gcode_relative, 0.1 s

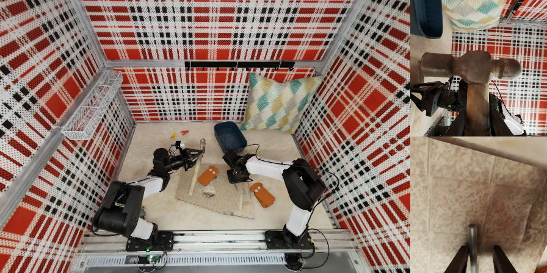R 289 -105 28, 20 -2 -98, 16 -99 6, 26. L 323 88 225, 39 -92 -2, 5 0 100, 22. Camera -123 75 884, 64 -1 -76, -1 -100 1

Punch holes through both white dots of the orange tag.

T1 G91 G1 X1.4 Y1.1 Z-0.1 A-0.5 B2.8 C-0.1 S26.5
T2 G91 G1 X0.0 Y0.0 Z0.0 A0.0 B0.0 C0.0 S0.0
